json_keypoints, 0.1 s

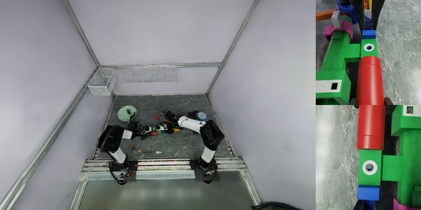R 252 -15 50, -3 44 -90, 99 11 2, 12. L 241 99 35, 10 -91 -39, -100 -9 -4, 25. Camera -108 38 889, 62 0 -78, -2 -100 -1
{"right": {"points": [255.2, -68.1, 157.5, 236.0, -17.0, 49.5, 267.5, -13.5, 50.2]}, "left": {"points": [229.5, 208.2, 82.8, 219.0, 96.5, 34.6, 263.3, 100.5, 36.3]}}

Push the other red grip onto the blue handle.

{"right": {"points": [256.1, -66.7, 156.2, 242.6, -13.5, 49.0, 262.4, -11.3, 49.4]}, "left": {"points": [227.9, 209.0, 84.1, 209.8, 96.5, 36.0, 269.4, 102.3, 37.3]}}
